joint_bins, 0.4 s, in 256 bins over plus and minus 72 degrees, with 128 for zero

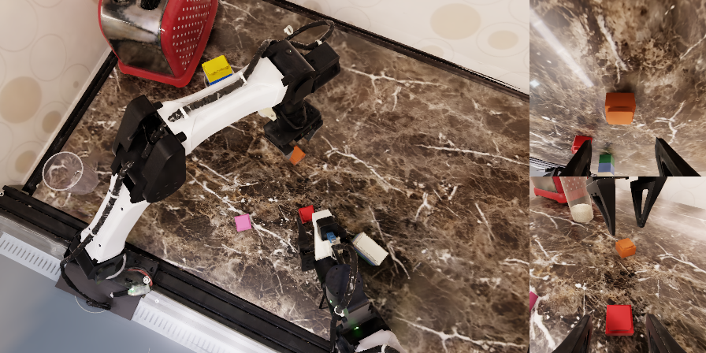R joints 50 89 13 53 9 3, 251 -52 61, 71 59 -39, 64 -77 0, 51. L joints -31 136 122 -74 18 -94, 389 43 65, -13 -26 -96, 91 -41 -2, 56. Camera 130 -3 771, 23 11 -97, 41 -91 -1

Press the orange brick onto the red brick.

127 152 125 164 126 127 134 127 129 119 141 128 131 150
